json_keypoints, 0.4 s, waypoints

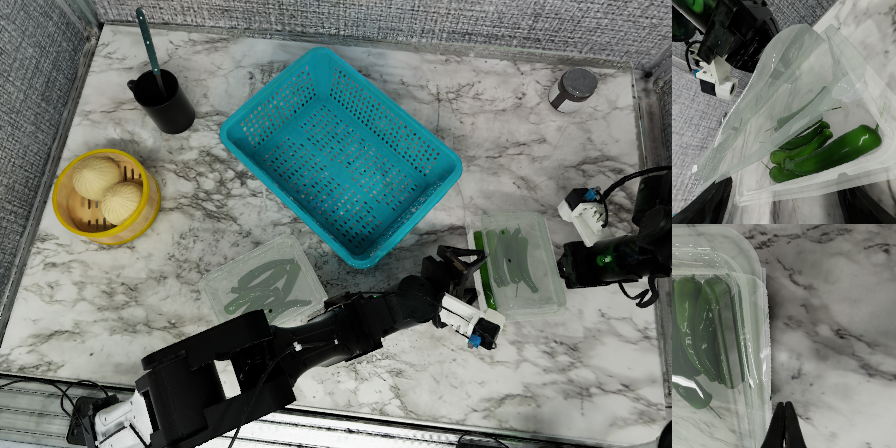R 319 -354 49, 2 24 -97, 21 -95 -23, 0. L 293 -213 61, 48 -83 -27, -60 -9 -79, 78. Camera 148 -3 756, 28 3 -96, 11 -99 0
{"right": {"points": [315.9, -382.8, 165.9, 316.6, -344.7, 51.7, 320.8, -363.7, 47.2]}, "left": {"points": [235.2, -113.5, 94.0, 263.2, -217.7, 22.0, 322.7, -209.1, 100.0]}}

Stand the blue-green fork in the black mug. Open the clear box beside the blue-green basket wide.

{"right": {"points": [316.6, -390.2, 163.6, 315.7, -344.1, 52.4, 319.4, -362.9, 46.4]}, "left": {"points": [231.5, -117.8, 123.4, 256.0, -220.4, 47.9, 315.8, -216.5, 126.4]}}
